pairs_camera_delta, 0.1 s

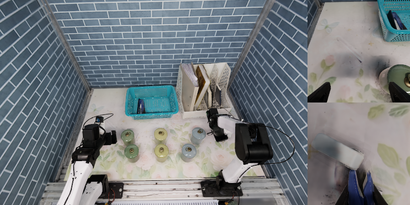R 429 220 918, 52 52 68, 10 76 -65, 31. L -267 170 814, 0 -17 99, 100 -3 -1, 89. Camera 883, -2 -63 -78

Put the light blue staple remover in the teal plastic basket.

R: position x=-4 y=-42 z=-49 rotation rx=+1.2 ry=-0.7 rz=+0.0 grip=-27 | L: position x=+0 y=+0 z=+0 rotation rx=+0.1 ry=+0.0 rz=+0.0 grip=+1
